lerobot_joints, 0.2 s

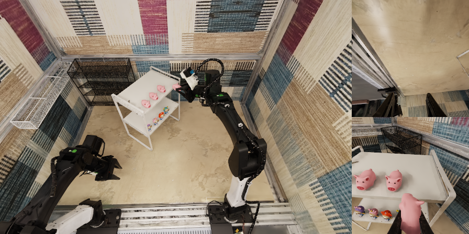R joints 12 105 104 -19 -42 -16, 491 -88 364, 54 80 -26, 83 -55 2, 21. L joints -9 60 51 -72 25 -96, 162 208 154, 6 -45 -89, 99 -5 9, 41. Camera -117 -60 898, 63 -1 -78, -3 -100 -1
{"right_j1.pos": 12.4, "right_j2.pos": 105.1, "right_j3.pos": 103.7, "right_j4.pos": -18.6, "right_j5.pos": -42.2, "right_j6.pos": -15.6, "right_grip.pos": 23, "left_j1.pos": -9.0, "left_j2.pos": 59.6, "left_j3.pos": 50.7, "left_j4.pos": -72.1, "left_j5.pos": 25.3, "left_j6.pos": -96.2, "left_grip.pos": 44}

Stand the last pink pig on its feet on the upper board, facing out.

{"right_j1.pos": 12.6, "right_j2.pos": 107.5, "right_j3.pos": 107.2, "right_j4.pos": -20.7, "right_j5.pos": -38.8, "right_j6.pos": -13.6, "right_grip.pos": 16, "left_j1.pos": -9.5, "left_j2.pos": 57.0, "left_j3.pos": 48.2, "left_j4.pos": -69.3, "left_j5.pos": 23.3, "left_j6.pos": -95.4, "left_grip.pos": 46}
